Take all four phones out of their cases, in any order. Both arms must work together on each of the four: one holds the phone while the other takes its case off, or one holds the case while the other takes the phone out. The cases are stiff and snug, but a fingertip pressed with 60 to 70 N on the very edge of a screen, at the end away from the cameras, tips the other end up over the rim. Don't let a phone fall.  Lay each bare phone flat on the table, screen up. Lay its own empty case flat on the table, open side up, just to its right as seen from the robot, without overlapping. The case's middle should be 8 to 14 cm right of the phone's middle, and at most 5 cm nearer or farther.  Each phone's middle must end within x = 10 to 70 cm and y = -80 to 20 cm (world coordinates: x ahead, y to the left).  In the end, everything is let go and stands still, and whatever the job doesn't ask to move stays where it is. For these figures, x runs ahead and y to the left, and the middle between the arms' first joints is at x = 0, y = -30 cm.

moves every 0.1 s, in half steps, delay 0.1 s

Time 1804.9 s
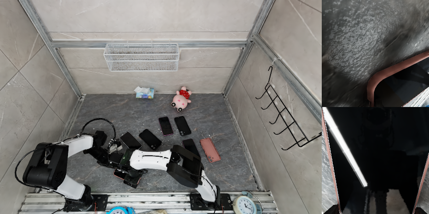C550 R470715308501600499538501592072 L439717321550583474577444470007

R559596482491500468500 L504550486501506506495
R557594483492500470500 L504550486502506508495
R557596483492500470500 L504550486502506508495
R557594483492500470500 L504550486501506506495
R557594483492500470500 L504550486501506506495
R556594481492500470500 L504550486501506506495
R557594483492500470500 L504550486502506508495
R557594483492500470500 L504550486502506508495
R557594483492500470500 L507556484502508508495
R557598483492500470500 L509564483501508506495
R559602482492500470500 L510568482502508508495
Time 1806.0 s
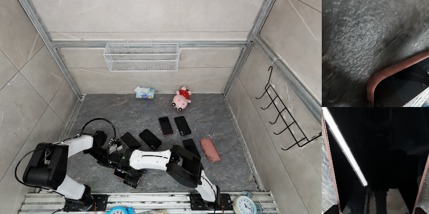C550 R470715308501600498538501592072 L439717321550583474577444470007

R559604482492500470500 L513570483504508507495
R559608482492500470500 L514572480504508507495
R559610482492500470500 L513572483504508507495
R561610481492500470500 L512570481503508505495
R561612481492500470500 L512570481503508505495
R561614481492500470500 L513568483503508505495
